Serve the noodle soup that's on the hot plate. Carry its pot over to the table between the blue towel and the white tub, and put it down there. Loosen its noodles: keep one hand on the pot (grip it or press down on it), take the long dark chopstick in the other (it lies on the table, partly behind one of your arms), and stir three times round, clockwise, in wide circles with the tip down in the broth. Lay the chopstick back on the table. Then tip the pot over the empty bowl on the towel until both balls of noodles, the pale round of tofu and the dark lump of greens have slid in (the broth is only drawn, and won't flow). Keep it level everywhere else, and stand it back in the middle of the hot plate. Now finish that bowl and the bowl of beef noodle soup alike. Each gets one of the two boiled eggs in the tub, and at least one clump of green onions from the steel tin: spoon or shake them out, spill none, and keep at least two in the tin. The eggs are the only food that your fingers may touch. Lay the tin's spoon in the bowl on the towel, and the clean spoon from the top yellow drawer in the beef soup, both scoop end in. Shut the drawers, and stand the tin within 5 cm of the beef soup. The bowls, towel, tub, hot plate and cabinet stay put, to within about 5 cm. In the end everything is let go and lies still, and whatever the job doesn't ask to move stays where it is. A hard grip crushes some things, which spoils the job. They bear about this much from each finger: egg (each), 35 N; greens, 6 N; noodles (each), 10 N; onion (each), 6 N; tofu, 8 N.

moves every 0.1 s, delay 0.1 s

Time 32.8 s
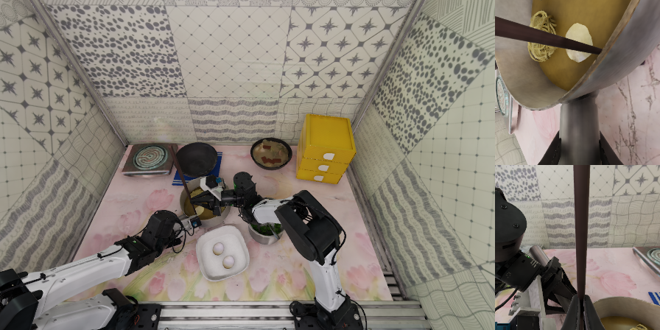C551 R448659340401503490490503599005 L433690334502569572533568435030

R474497527506498504495
R481498530506500504495
R492499534505502503495
R501501538504504502495
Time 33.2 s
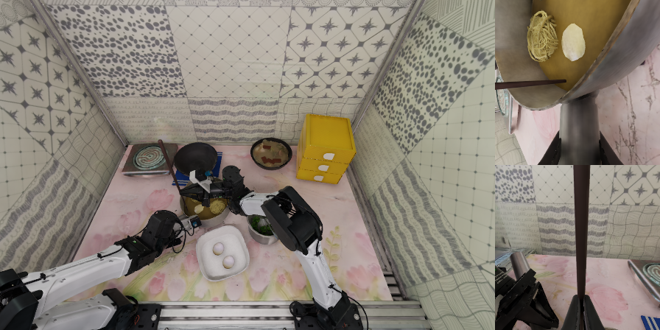C551 R439659348401498489489496599005 L433690334502569572533568435030

R508499543504506502495
R518499545503507502495
R525500541502507501495
R529501538501507500495
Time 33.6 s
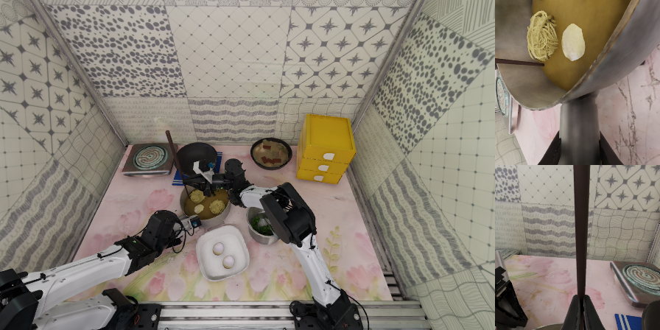C551 R440659359400496494494492600005 L433690334502569572533568435030

R521499527501505500495
R526497521500505499495
R531498517499506499495
R539498517498507498495
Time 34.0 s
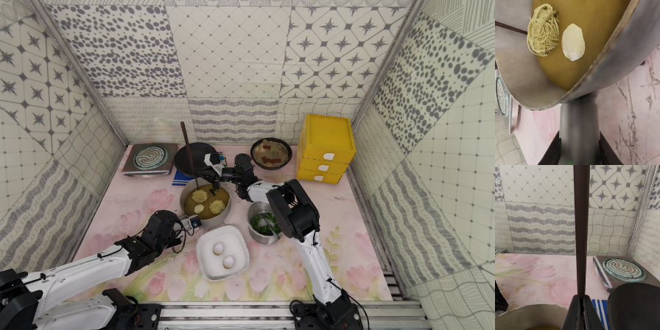C551 R449660370400496503503492600005 L433690334502569572533568435030

R533494513499506499495
R537489506498506498495
R540489498496506497495
R545489494495507497495
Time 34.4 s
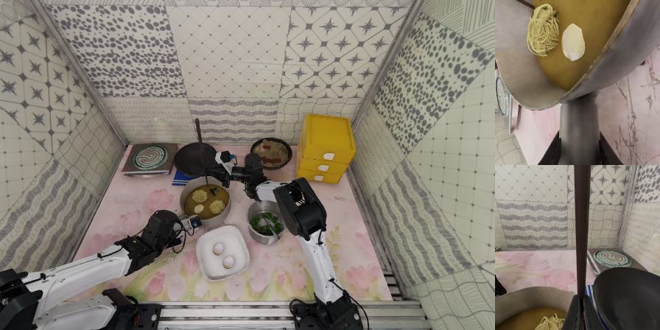C551 R459662374400498509509496599005 L433690334502569572533568435030

R544490487495506497495
R540490478495505497495
R532490472495503497495
R522490465496501497495
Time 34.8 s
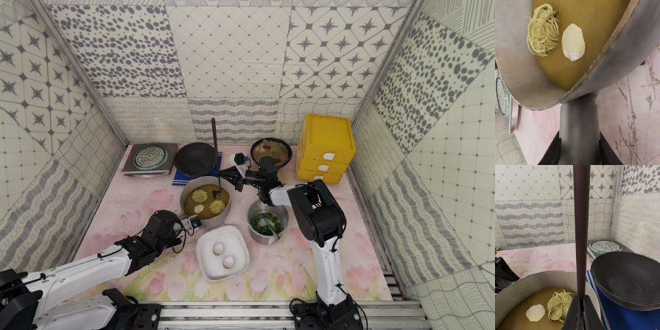C551 R472661369401502517517502599005 L433690334502569572533568435030

R513490461497499498495
R508490458497497498495
R498489458499495499495
R487490457500492499495
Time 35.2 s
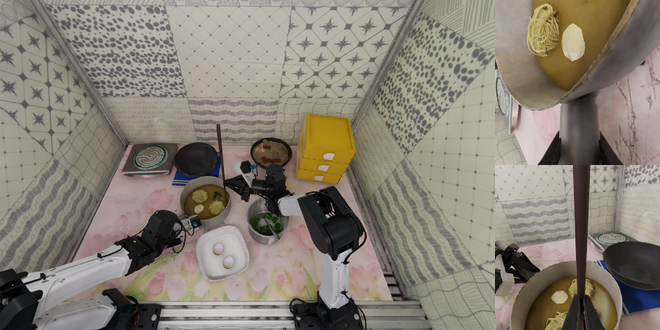C551 R477661358402506517517507598005 L433690334502569572533568435030

R480491455500490500495
R485491467500492500495
R481491472501492500495
R475489476503491501495
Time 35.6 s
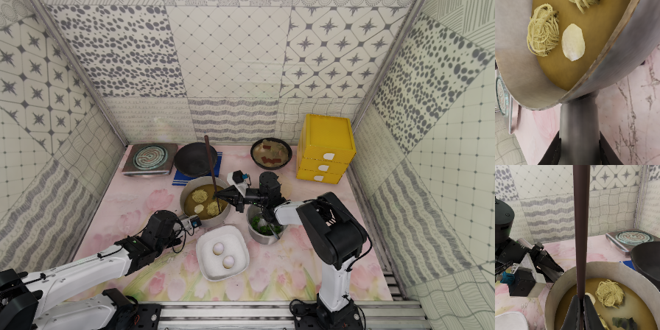C551 R470661346401507508508509599005 L433690334502569572533568435030

R467489473503489502495
R471489479503490502495
R469493490503492502495
R466497497503492502495
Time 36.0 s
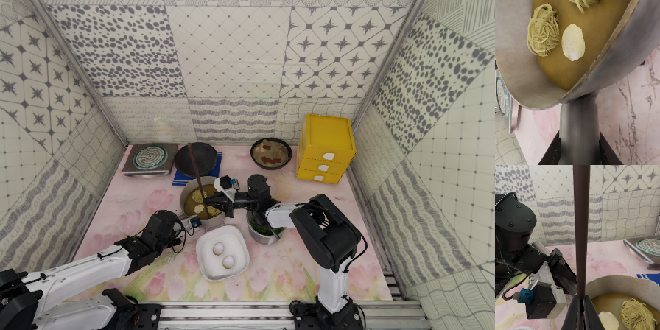C551 R460659338400505497497507600005 L433690334502569572533568435030

R459498500504492502495
R470498497503493502495
R474498506504495502495
R474498517505497503495
